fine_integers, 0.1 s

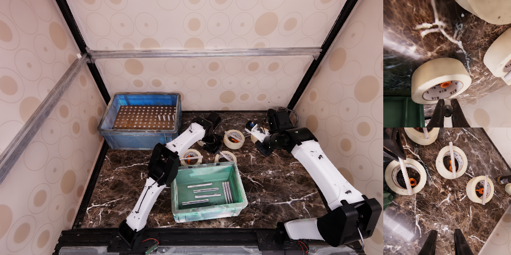R 335 -236 217, 49 10 -86, 65 -70 29, 20. L 388 -77 78, -5 -47 -88, 73 -62 29, 11. Camera -126 66 886, 64 0 -77, -1 -100 0
33490,-23608,21747,26910,11619,7719,1970,38752,-7651,7811,24715,10556,-3255,1109

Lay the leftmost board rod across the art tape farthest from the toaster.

33497,-23637,21748,26903,11612,7715,1956,39124,-7516,5393,24905,10803,-3189,682
